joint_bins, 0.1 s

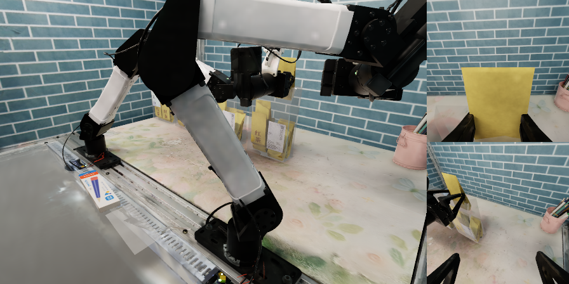R joints -40 60 54 -33 -65 -35, 288 -349 288, 83 48 -27, 49 -87 -1, 90. L joints -62 129 99 34 -62 5, 400 -137 264, 100 1 3, 1 -100 -3, 50. Camera -292 -502 377, 67 63 -39, 68 -73 0

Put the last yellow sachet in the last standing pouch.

128 128 128 128 128 128 249 128 128 126 129 128 128 107
